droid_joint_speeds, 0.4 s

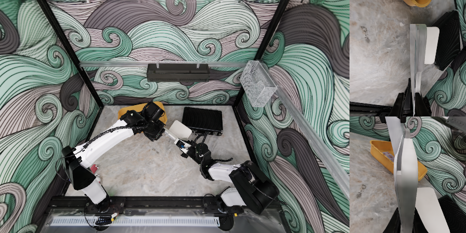R joints 33 80 17 52 -9 -31, 299 -79 162, 73 66 -18, 65 -59 49, 14. L joints -44 98 98 -61 0 -91, 299 13 247, 35 -34 -87, 64 -60 49, 15. Camera -127 -56 888, 64 0 -76, 0 -100 0

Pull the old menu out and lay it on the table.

[0.00, 0.00, 0.00, 0.00, 0.01, 0.00, 1.00, 0.00, 0.10, 0.18, -0.06, 0.02, 0.01, 1.00]
